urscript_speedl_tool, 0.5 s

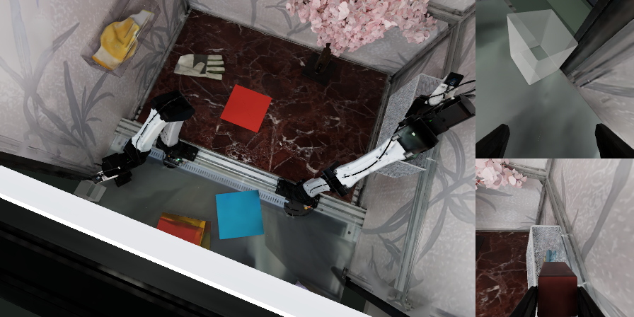R 590 703 321, 60 50 63, 80 -30 -53, 36. L -554 1086 164, -74 65 -17, -46 -30 84, 87. Camera 1176, 0 98 21, 100 0 0

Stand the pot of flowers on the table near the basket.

speedl(in_tool([-0.002, 0.014, 0.009, -0.02, -0.01, -0.01]), a=5) # right
rq_move(255) # right
speedl(in_tool([0.036, -0.163, 0.001, 0.41, 0.63, 0.18]), a=5) # left
rq_move(1) # left
